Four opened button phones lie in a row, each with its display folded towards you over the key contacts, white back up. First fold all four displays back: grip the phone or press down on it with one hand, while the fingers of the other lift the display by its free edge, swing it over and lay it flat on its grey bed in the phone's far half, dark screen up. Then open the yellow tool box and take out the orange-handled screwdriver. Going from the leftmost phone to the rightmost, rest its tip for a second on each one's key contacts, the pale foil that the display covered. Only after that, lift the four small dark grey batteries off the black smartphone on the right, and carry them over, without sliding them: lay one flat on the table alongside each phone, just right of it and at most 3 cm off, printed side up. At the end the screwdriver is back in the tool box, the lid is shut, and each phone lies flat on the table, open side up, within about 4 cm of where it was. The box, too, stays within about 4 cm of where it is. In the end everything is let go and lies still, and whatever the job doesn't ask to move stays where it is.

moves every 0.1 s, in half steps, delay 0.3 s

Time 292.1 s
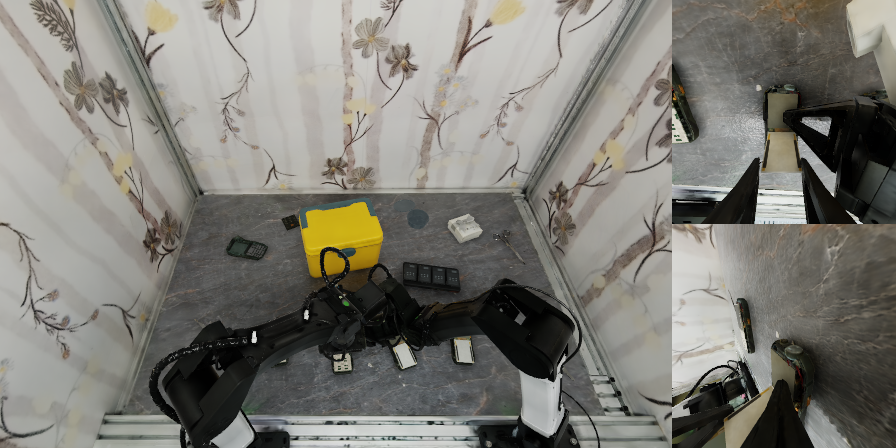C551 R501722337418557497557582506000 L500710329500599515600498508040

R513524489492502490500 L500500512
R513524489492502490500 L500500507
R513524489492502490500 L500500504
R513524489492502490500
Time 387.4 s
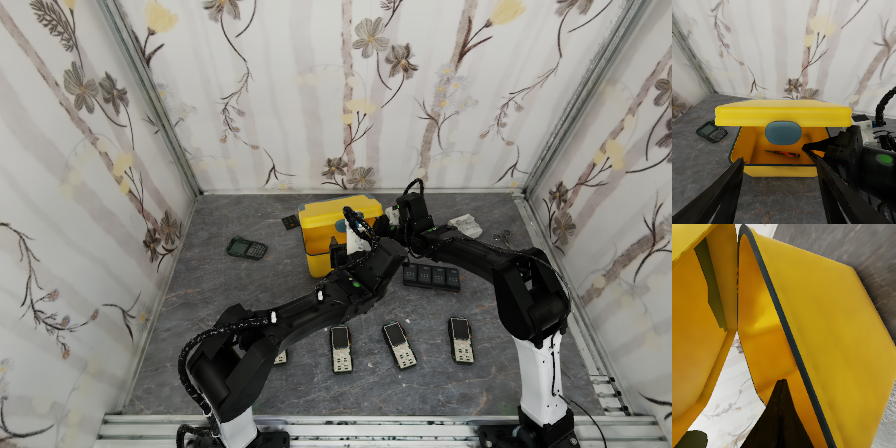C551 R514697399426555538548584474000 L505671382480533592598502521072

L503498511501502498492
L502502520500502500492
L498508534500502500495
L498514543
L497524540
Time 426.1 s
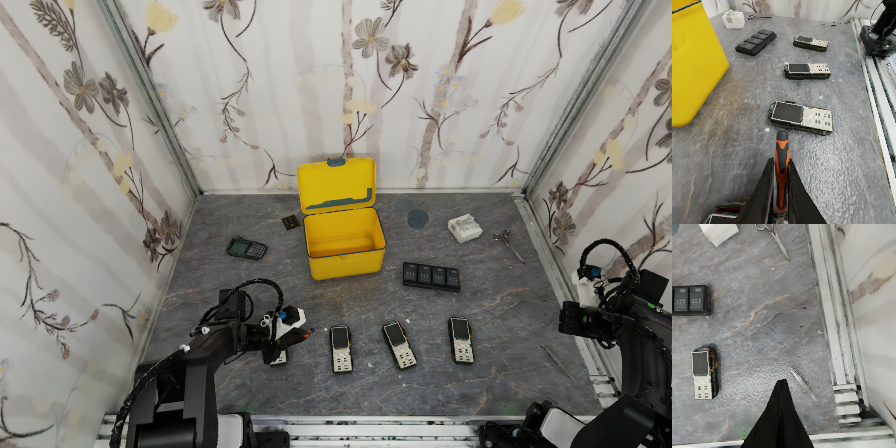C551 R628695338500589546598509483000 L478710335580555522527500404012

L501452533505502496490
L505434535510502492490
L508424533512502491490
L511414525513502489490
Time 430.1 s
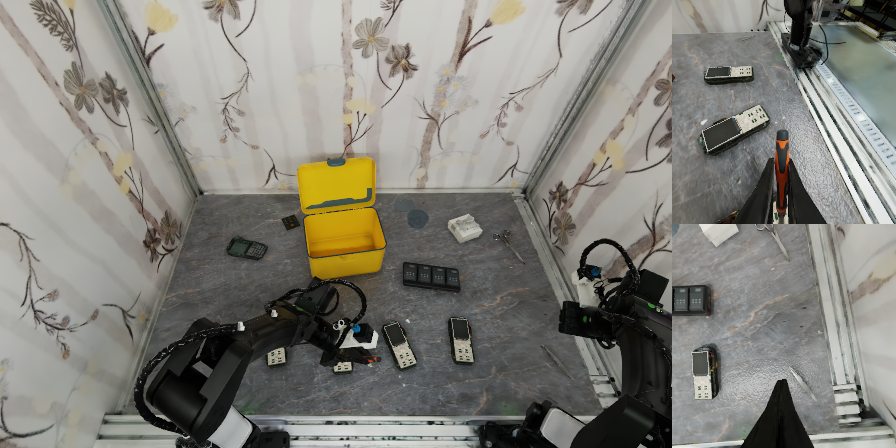C551 R628695338500589546598509483000 L516706319579555473471496404012

L502490504
L500494504
hold
hold
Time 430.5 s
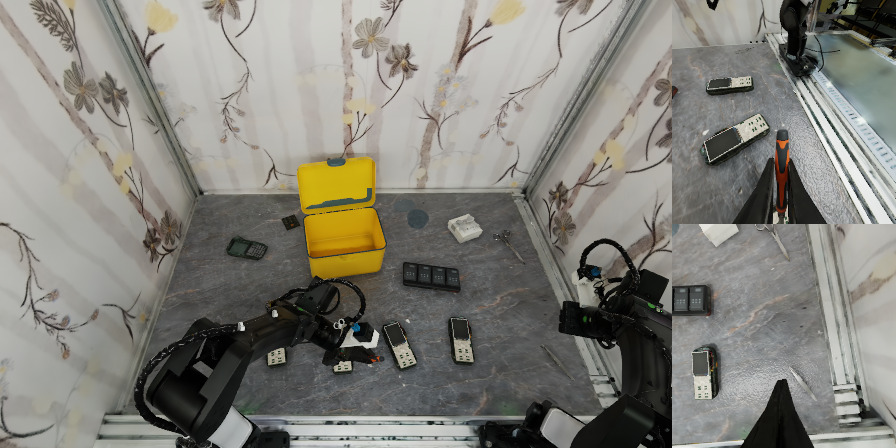C551 R628695338500589546598509483000 L518704318581551472469498405012

hold
hold
hold
hold
hold
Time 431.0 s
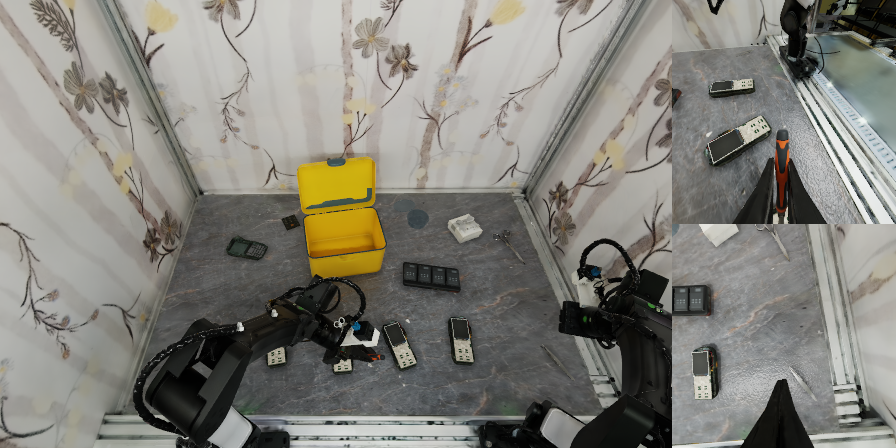C551 R628695338500589546598509483000 L518703319582550472468499405012

hold
hold
L502514501
L502524501
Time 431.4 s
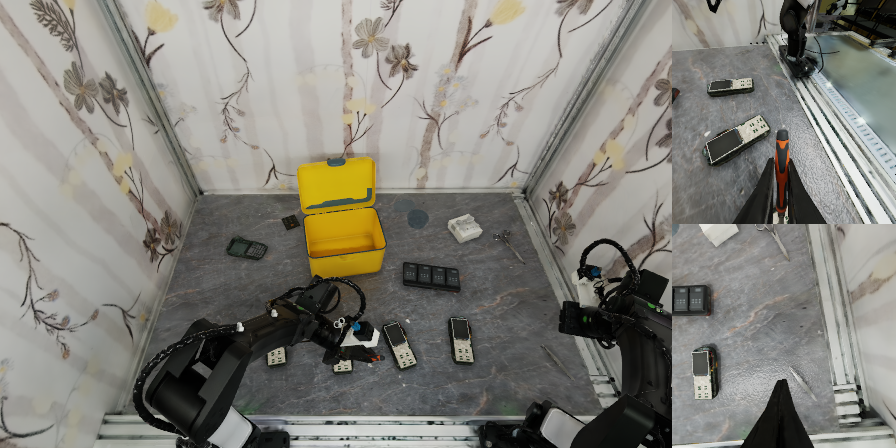C551 R628695338500589546598509483000 L518703318581551472468498405012

L501524503
L497532501
L495540497
L494544494
L495544492
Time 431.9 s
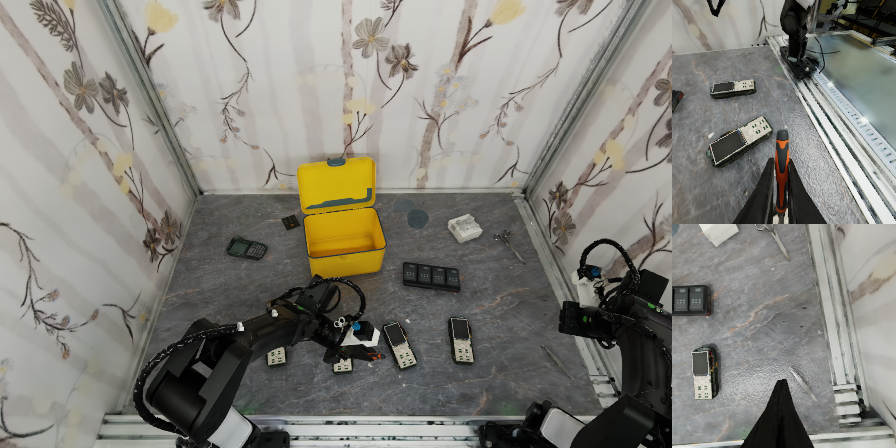C551 R628695338500589546598509483000 L519703319582550473468500405012

L495542492
L496536495
L494534494
L494534494
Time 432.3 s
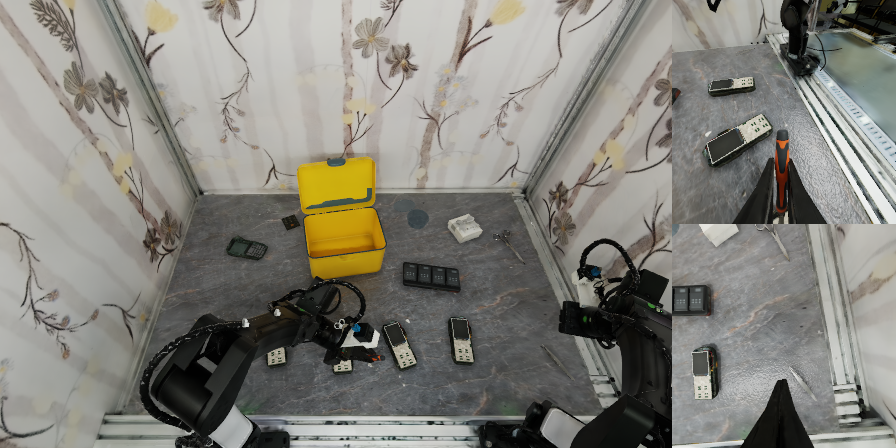C551 R628695338500589546598509483000 L519706319582550472468500405012

L493532491
L493530491495498504490
L493528491495498504490
L493528491495498504490
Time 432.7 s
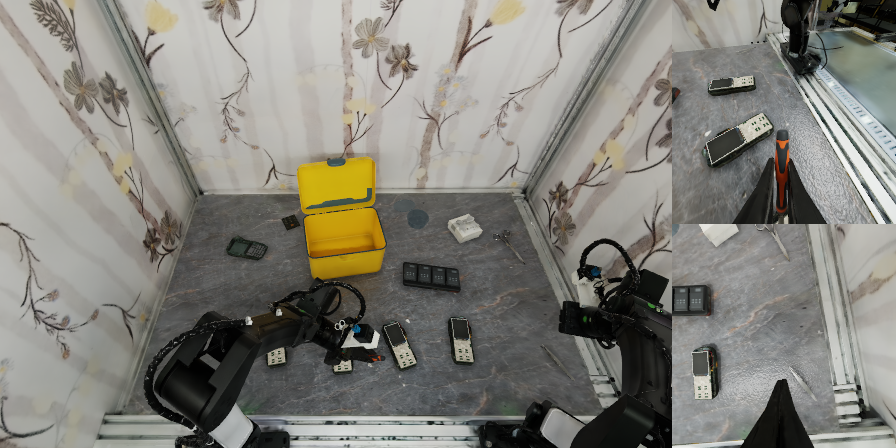C551 R628695338500589546598509483000 L519707320582550473468501405012

L493526491495498504490
L494522494495498504490
L497512498
L497512498
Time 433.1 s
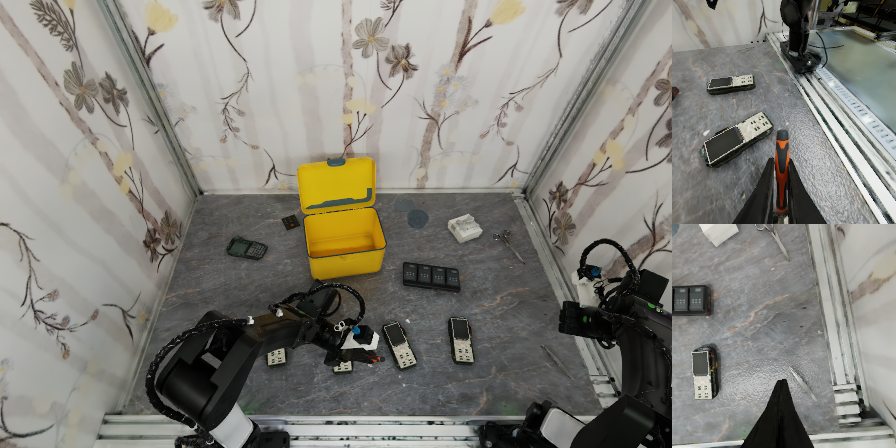C551 R628695338500589546598509483000 L519708319582550473468501405012

L497512498
L497512498
L497512498
L497510498
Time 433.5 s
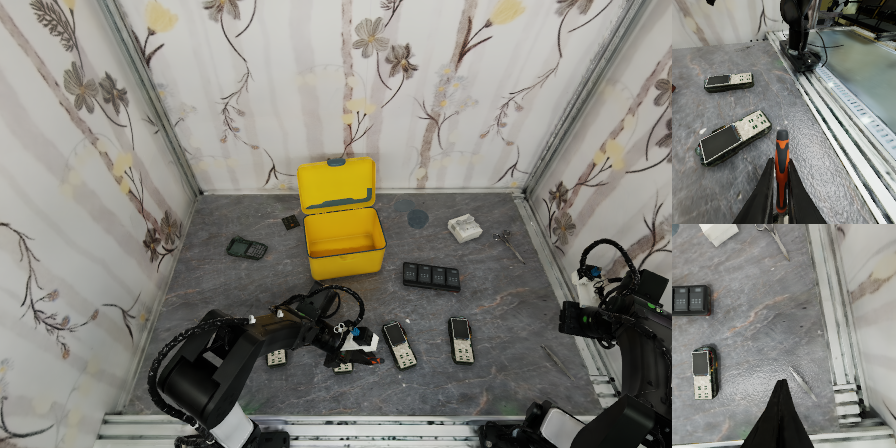C551 R628695338500589546598509483000 L519709319582550473468500405012

L495510497
L495510497
L495510497
L495510497
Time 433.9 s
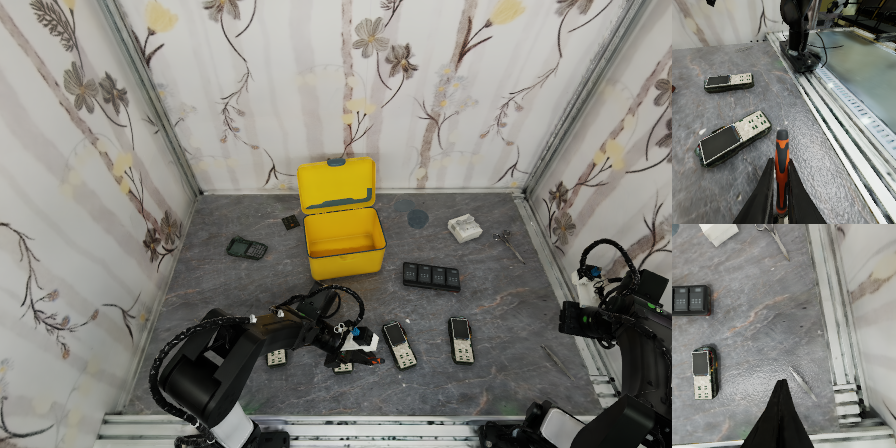C551 R628695338500589546598509483000 L519709319583549472468500405012

L495508497
L495508497
L495508497
L495508497
L495508497
L495508497
L497508498
L497506498
L497506498
L497504501
L499500502
L503490507
L506482513
L509470520
L515460525
L517442522
L518424520502502492490
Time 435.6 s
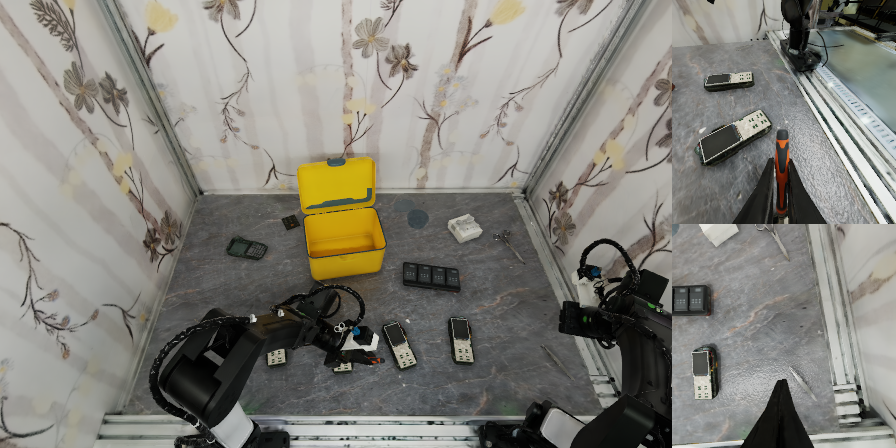C551 R628695338500589546598509483000 L519710319582551473469499405012

L520406514504504489490
L520392510506504485490
L548392505506510482490
L575402498505516480490
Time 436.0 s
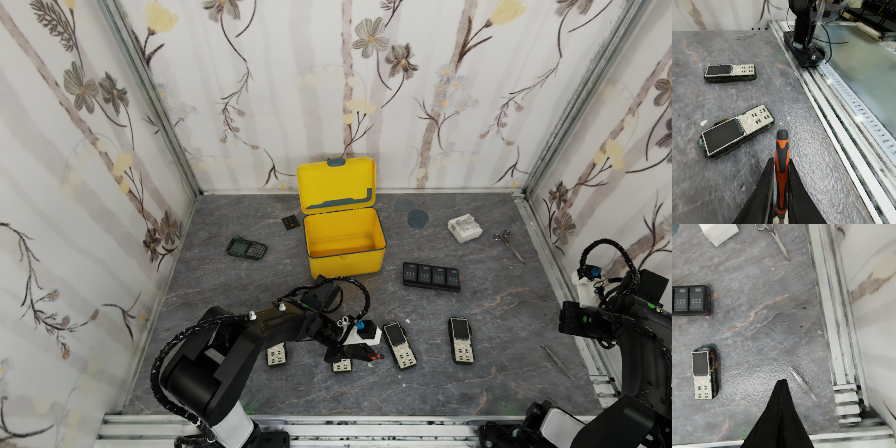C551 R628695338500589546598509483000 L518708321579555472471494405012

L586416496504518481490
L592436494500518481490
L594446498500516481490
L605448500499518478490
